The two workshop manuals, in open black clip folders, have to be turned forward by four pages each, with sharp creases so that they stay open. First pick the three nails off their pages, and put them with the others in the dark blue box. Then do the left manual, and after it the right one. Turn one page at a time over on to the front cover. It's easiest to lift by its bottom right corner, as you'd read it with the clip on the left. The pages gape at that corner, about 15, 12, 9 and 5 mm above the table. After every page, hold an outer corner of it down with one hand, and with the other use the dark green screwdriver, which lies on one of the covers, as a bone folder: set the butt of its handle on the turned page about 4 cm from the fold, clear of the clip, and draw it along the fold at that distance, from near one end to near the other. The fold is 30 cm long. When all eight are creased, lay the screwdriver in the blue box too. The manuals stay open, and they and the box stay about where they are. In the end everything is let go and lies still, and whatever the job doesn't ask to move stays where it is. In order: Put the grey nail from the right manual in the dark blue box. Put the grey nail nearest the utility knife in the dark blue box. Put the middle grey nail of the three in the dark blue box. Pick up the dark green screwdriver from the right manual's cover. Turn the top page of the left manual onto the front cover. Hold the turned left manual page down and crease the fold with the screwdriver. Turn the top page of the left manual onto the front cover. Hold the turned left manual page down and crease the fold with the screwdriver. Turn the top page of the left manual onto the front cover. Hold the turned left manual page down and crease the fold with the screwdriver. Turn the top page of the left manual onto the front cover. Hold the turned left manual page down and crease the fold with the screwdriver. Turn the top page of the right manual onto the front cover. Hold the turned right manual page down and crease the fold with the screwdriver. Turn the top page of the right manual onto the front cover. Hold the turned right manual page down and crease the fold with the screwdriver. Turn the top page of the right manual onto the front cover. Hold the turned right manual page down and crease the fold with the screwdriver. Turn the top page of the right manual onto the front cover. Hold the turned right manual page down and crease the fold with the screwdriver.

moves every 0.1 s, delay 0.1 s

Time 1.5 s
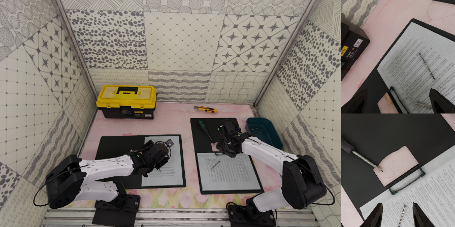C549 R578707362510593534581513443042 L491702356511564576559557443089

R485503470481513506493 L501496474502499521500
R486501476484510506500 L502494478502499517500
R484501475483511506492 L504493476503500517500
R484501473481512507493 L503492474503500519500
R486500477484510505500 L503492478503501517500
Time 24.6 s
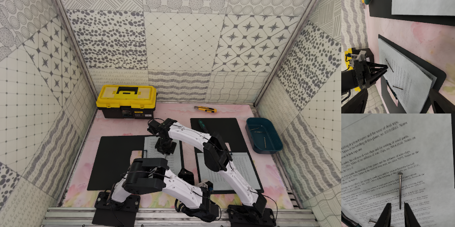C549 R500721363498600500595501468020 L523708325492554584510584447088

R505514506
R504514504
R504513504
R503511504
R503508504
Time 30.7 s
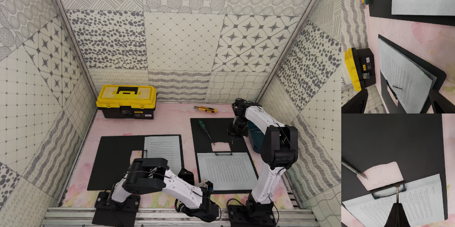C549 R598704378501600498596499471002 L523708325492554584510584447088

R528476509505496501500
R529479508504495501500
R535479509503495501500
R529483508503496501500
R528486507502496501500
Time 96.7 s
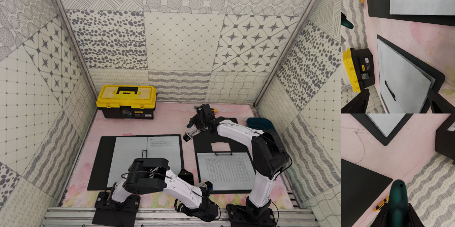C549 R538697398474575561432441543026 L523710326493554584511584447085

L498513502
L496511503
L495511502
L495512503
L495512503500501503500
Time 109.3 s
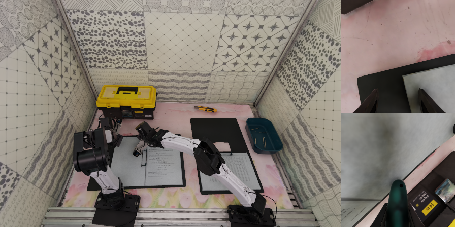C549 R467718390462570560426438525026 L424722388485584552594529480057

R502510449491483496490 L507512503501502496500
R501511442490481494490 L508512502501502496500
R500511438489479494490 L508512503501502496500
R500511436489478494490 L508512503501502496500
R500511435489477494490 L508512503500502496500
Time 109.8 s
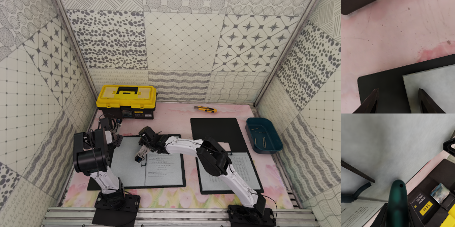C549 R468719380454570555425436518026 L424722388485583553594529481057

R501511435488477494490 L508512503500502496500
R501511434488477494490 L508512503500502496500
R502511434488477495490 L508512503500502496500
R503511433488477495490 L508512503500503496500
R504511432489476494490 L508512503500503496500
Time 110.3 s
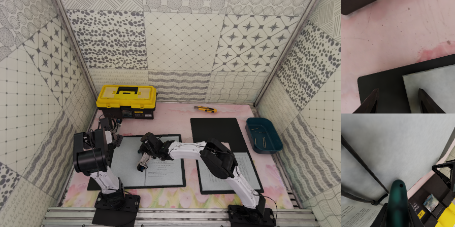C549 R468719366446571545424436508026 L424722388485583553594529481057

R504510432489476494490 L508512503500503496500
R504510432489476494490 L508512503500502496500
R505510432488477494490 L508512503500502496500
R505510432488477494490 L508512503500502496500
R506509432488478494490 L507511502500502496500
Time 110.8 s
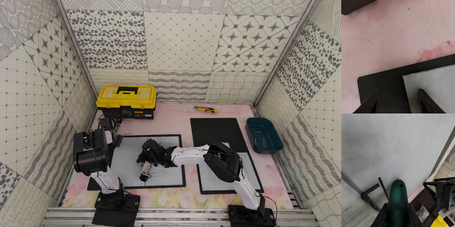C549 R467719353439571534424435498026 L424722388485583553594529481057

R507509431488478494490 L507511502500502496500
R508509431489478494490 L507511502500502496500
R509509433489479494490 L507511502500502496500
R509509438490482493490 L507511502500502497500
R509509443490485493490 L507511502500502497500
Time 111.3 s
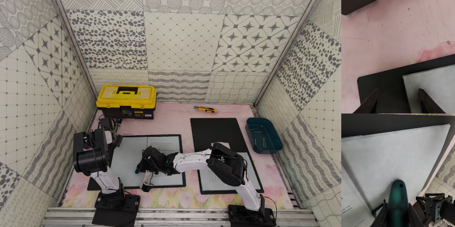C549 R467719339434572524425435490026 L424722388485583553594529481057

R510494454492487493490 L507511502500502497500
R511479463492489493490 L507512502500502497500
R511467472493491494490 L507511502500502497500
R511454485495494496490 L507511502500502497500
R508440497498497499490 L507511502500502497500
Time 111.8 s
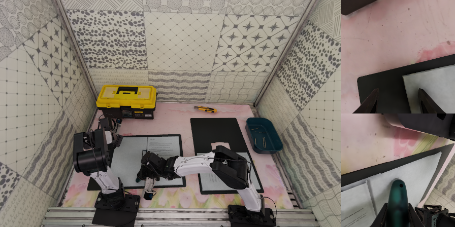C549 R470718329440578514420441488026 L424722388485583554594529481057

R503435504 L507511502500502497500
R510442515502502504490 L507511502500502497500
R520454524502506504490 L507511502500502497500
R531466532502509502490 L507511502500502497500
R526475527502508501490 L507511502500502497500
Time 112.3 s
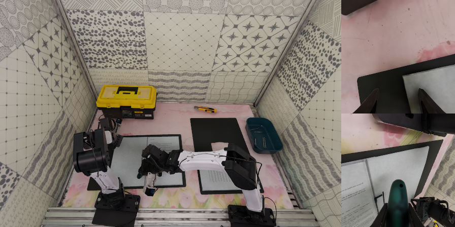C549 R476706335441578518420441492026 L424722388485583554594529481057

R526477527503508502490 L507499502500502497500
R527476527503509502490 L507486502501502497500
R532475532503511503490 L507474502501502497500
R523471530504509505490 L507471503502502497500
R524470532504510505490 L508464507505503498500
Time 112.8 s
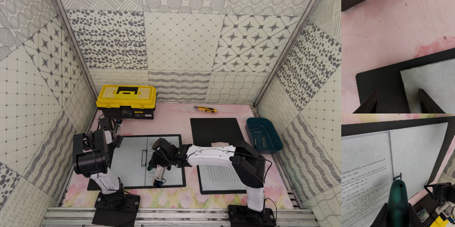C549 R487707344446580525417444501026 L424720385486585550594527479057

R524472532504509505490 L510460509507504499500
R528472535504511504490 L512456509507504500500
R523472530504509505490 L510461510507504500500
R523472530505509505490 L520469505507507502505
R525473530505509504490 L530477497507510504505
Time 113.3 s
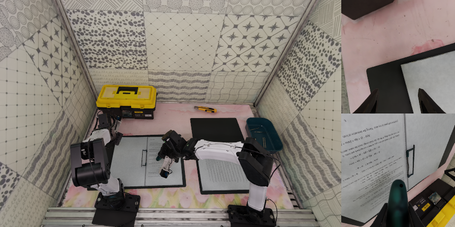C549 R496705354449580532418444510026 L426710384486584552593529478058

R529474535505511504490 L538481491507513505500
R523473530505509504490 L531485493506511504500
R524473530505509504490 L528487493506510505500
R525473530505509504490 L530487492506510506500
R530473534505510504490 L537487487506512507500
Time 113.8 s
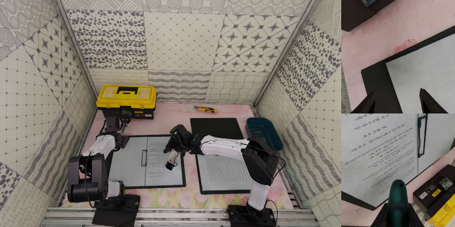C549 R506705365454580540419444519026 L439707377489582556587536465061

R525474530505509504490 L529486492506510505500
R525474529506509504490 L527487492506509504508
R525474530506509503490 L529488490505508505508
R530473534506510503490 L537488486505510505500
R525473530506509503490 L530488490505507503500
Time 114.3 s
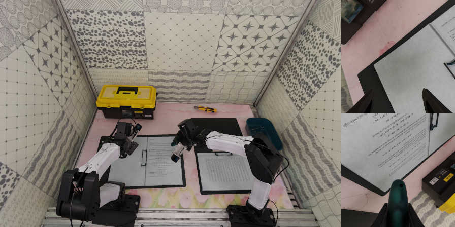C549 R517705376461579546422444529026 L452705370491580559575545452068

R525472530506509503490 L526489489506506503500
R525471531507509503490 L527491487506506504500
R529471536507510503490 L534490483506508505500
R524471532507508503490 L527490489505505503500
R523470534507508503490 L524490488506503503507
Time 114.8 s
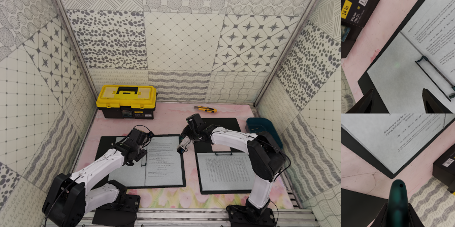C549 R529704386469579552426445539026 L465704362493578563562552442068

R522470536508508503490 L526490486507502503507
R526471540508510503490 L534489482508504504500
R523476534506508502490 L526489488507502502500
R513480523505505501490 L525488489507500503500
R502481513504501501490 L529485488509501502500
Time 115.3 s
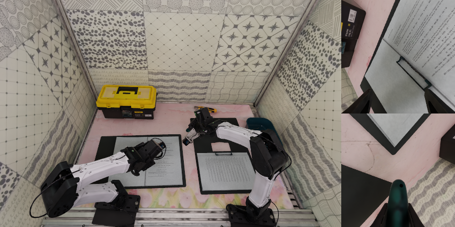C549 R538702396474577558431443544026 L473705354490575565550560438075

R499480509504500502490 L539484483509504503500
R498480509504500502490 L528486490508501499500
R498481508504500502490 L526486490508500500507
R498481508504500502490 L529486487508501500507
R499483506504500501490 L540487479508505503500
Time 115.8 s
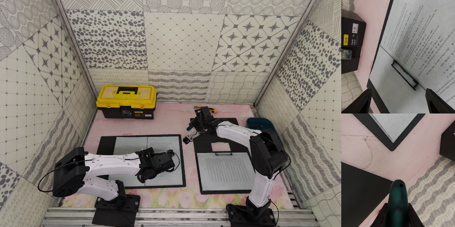C549 R538700397474576560431442544026 L484703347490570571537569437081

R500488503 L530489486506502500500
R502492501 L528490486506501500500
R502494500 L529492484506502501500
R501494500 L539493478507505503500
R501494501 L542496476507505503500
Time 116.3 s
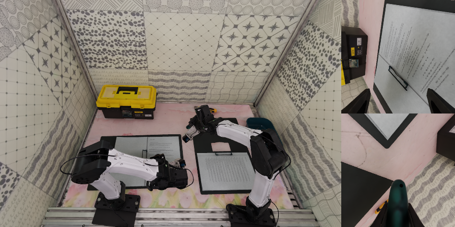C549 R538699398473575560432441543026 L497703338491565575524575438081

R501494501 L540498477507503503500
R501494501 L539500477507502503500
R500496501 L526498485506501501500
R500498500 L524499486506501501500
L523498487506501501500
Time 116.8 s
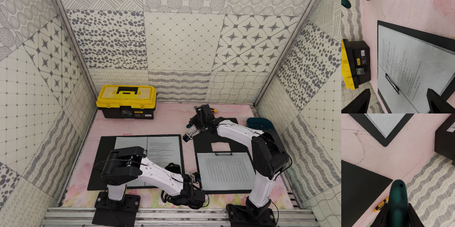C549 R538697398473574561432440542026 L510705330491560579516579441081

L528500484506502502500
L526501485505503501500
L519500488504502501500
L512497493503501501500
L511499497503501500500
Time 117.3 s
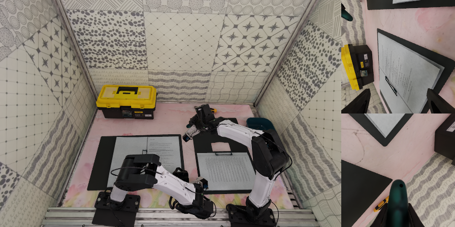C549 R538697398473574562432440542026 L518707326491557582511582444081

L509501500
L510503501
L512505501
L514505501
L515505501
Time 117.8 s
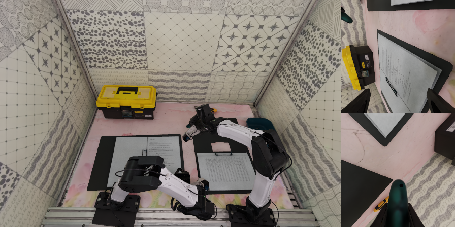C549 R538697398473574562432440542026 L519709326491555583509583445081

L514504502
L512502502
L511501501
L510499500
L509499500
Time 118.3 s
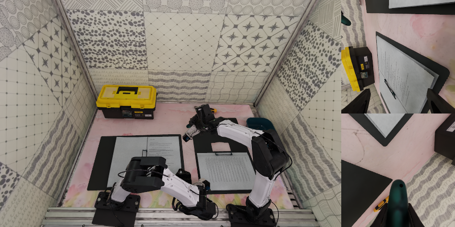C549 R538697398473574562432440542026 L520710326491555583510583445081

L509499500
L508499500
L507499500
L504500500
hold
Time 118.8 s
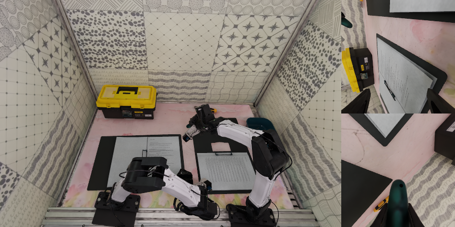C549 R538697398473574562432440542026 L522710326492555583511583446081

hold
hold
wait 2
L500507500
L500512501
L499516501
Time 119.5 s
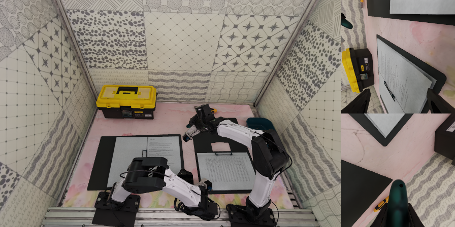C549 R538697398473574562432440542026 L523711326493555583511583446081

L498513501
L496512502
L495511503
L494512503
L494512503
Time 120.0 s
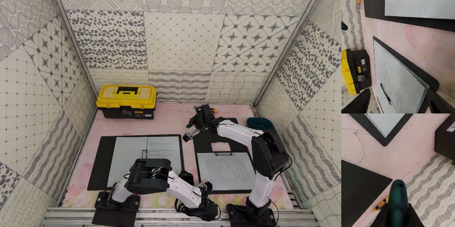C549 R538697398473574562432440542026 L524715326493555583512583446081

L494510504
L494508506
L494506506
L495504504
L495503502
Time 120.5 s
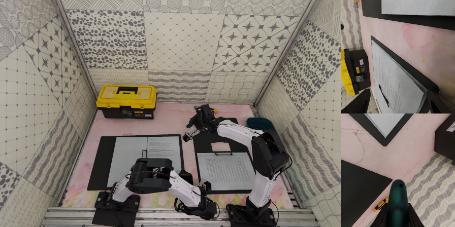C549 R538697398473574562432440542026 L524717328493555583512583446081

L495502501
L494502501
L494502501
L495502501
L497501501
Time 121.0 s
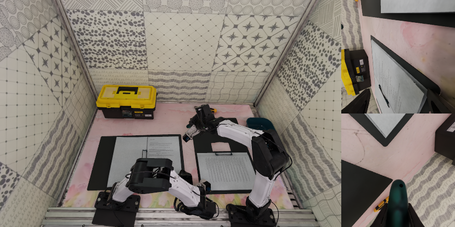C549 R538697398473574561432440542026 L523717328493555583511583446081

hold
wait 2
L499500501
L499500502
L499500502
hold
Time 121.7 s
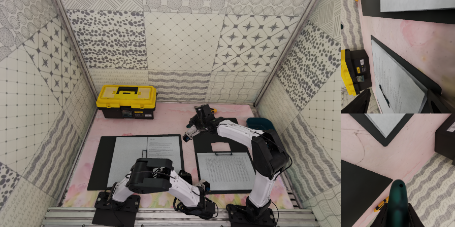C549 R538697398473574561432441542026 L522717328493554584510584446081

hold
hold
hold
hold
L499500502
L499500502
L499500502
L499500502
L499500502
L499500502
L499500502
L499500502
L499500502
L499498501
L499496499
L499497500
L499498500
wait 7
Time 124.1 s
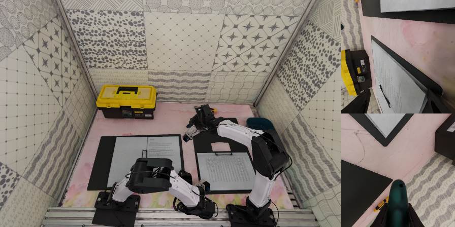C549 R538697398473574561432441542026 L522717329492554584510584447081

L501498497
L501499497
L502499497
L502499497
L502499498
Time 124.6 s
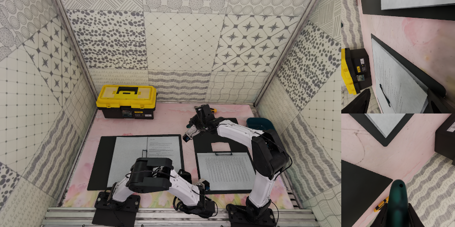C549 R538697398473574561432441542026 L522717329491554583510584446081

L502499499
L502499499
L502499499
L502499499
L502499499
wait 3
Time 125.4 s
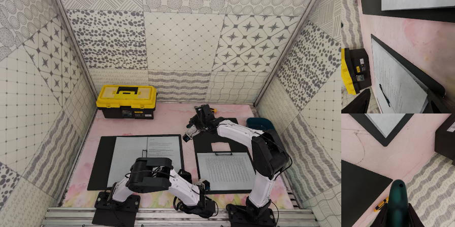C549 R538697398473574561432441542026 L522717329492555583511584446081

hold
L500500500500500501485
L500500500500500501485
L500500500500500501491
hold
hold
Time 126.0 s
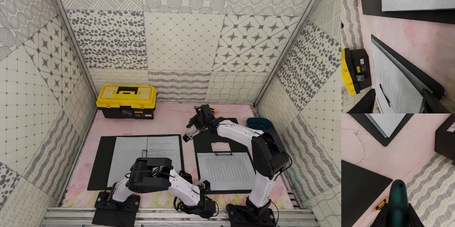C549 R538697398473574561432441542026 L522717329492555583511584446067

hold
L498495501
L497488503
L497489503
L498491502
L499496502
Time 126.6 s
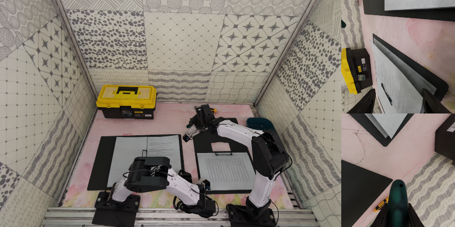C549 R538697398473574561432441542026 L522714329492555583511583446067

L499499502
L499499502
L499499502
hold
L495494505
L491490509
L485483512
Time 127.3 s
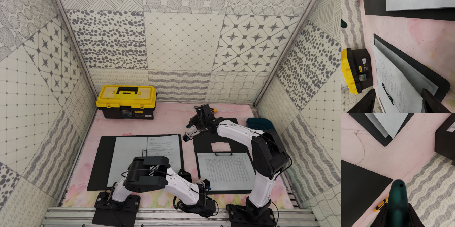C549 R538697398473574561432441542026 L521713329493555583510583446067

L481480514
L477475512500498501500
L474470510500498503500
L477476508500498504500
L472477506498498505500
